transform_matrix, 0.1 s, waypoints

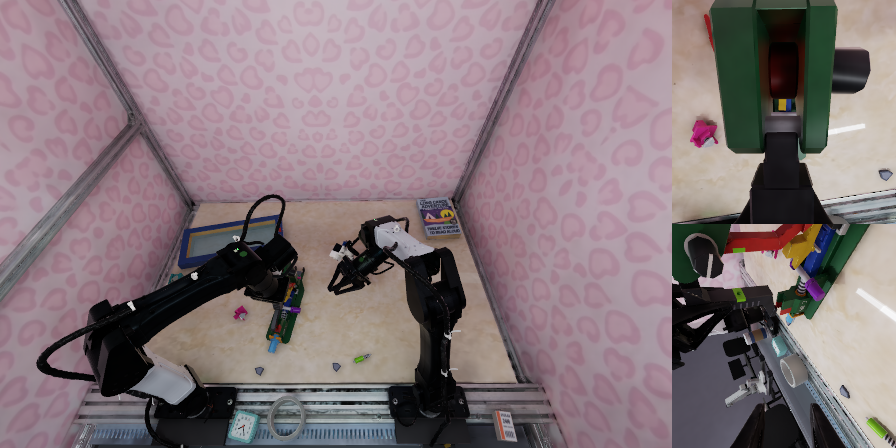R 257 -65 153, -44 76 -47, 10 -48 -87, 32. L 235 102 161, 19 -3 -98, -20 -98 0, 22. Camera -114 -80 884, 64 1 -77, 0 -100 -2
right matrix: 0.892 0.098 -0.441 0.257 0.430 -0.485 0.762 -0.065 -0.140 -0.869 -0.475 0.153; gripper: 0.032
left matrix: 0.962 -0.200 0.187 0.235 -0.197 -0.980 -0.033 0.102 0.190 -0.005 -0.982 0.161; gripper: 0.022

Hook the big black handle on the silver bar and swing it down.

right matrix: 0.893 0.099 -0.438 0.256 0.427 -0.491 0.760 -0.064 -0.140 -0.866 -0.481 0.153; gripper: 0.033
left matrix: 0.961 -0.195 0.195 0.243 -0.192 -0.981 -0.036 0.099 0.198 -0.003 -0.980 0.161; gripper: 0.000
